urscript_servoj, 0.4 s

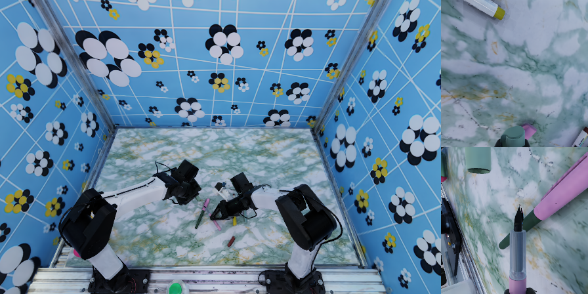R joints 32 103 47 -13 -52 16, 218 -20 42, -20 79 -58, 32 -51 -80, 10. L joints -37 98 62 -28 1 -73, 310 64 62, 30 -27 -91, 51 -77 39, 17. Camera -100 -45 895, 62 0 -78, 1 -100 0
servoj([0.5551, 1.7956, 0.8275, -0.2325, -0.8994, 0.2800]) # right
rq_move(228) # right
servoj([-0.6380, 1.7151, 1.0812, -0.4967, 0.0219, -1.2659]) # left
rq_move(211) # left

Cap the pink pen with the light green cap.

servoj([0.5530, 1.7573, 0.8427, -0.2278, -0.9068, 0.2826]) # right
rq_move(255) # right
servoj([-0.6425, 1.7187, 1.0952, -0.4903, 0.0031, -1.2732]) # left
rq_move(255) # left
